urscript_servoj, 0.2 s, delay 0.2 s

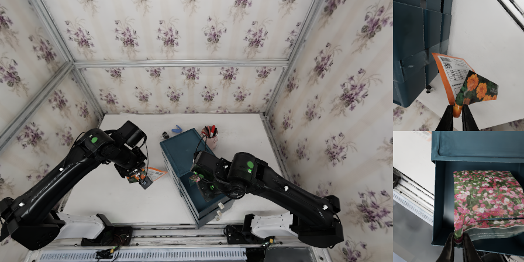R joints 66 70 88 -89 6 35, 100 -108 275, 25 28 -93, 53 -84 -11, 8. L joints -40 77 90 -87 1 100, 190 138 257, 21 -18 -96, -61 74 -27, 9. Camera -140 -69 866, 65 -1 -76, -1 -100 0
servoj([1.1479, 1.2141, 1.5322, -1.5451, 0.1124, 0.6081]) # right
rq_move(231) # right
servoj([-0.6981, 1.3459, 1.5683, -1.5143, 0.0216, 1.7534]) # left
rq_move(230) # left

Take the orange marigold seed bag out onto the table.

servoj([1.1765, 1.2539, 1.3434, -1.4449, 0.0648, 0.6578]) # right
rq_move(255) # right
servoj([-0.6910, 1.3596, 1.5477, -1.5321, 0.0178, 1.7793]) # left
rq_move(255) # left
